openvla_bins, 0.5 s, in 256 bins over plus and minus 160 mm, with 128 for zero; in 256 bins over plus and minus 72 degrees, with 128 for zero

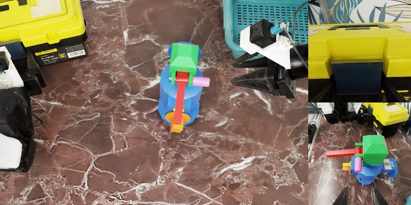R 152 -53 670, -83 13 54, 12 -91 40, 35. L -324 -99 862, -25 -85 46, 97 -22 12, 75. Camera 857, -1 -41 -91

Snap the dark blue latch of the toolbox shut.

128 128 128 128 128 128 99 133 147 107 128 127 128 208
